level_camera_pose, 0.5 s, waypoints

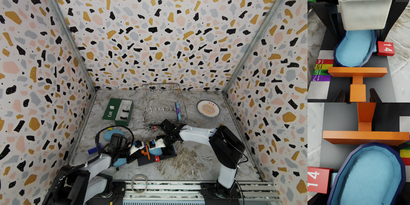R 47 841 315, -48 86 -18, -29 4 96, 86. L -62 816 292, 81 54 21, 27 -4 -96, 30. Camera 870, 1 77 64, 100 -2 0
R512710329452586482471504596086 L484704323581554521527496404030

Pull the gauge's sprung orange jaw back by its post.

R512711329453586481471505596086 L485703323583552522526499403030
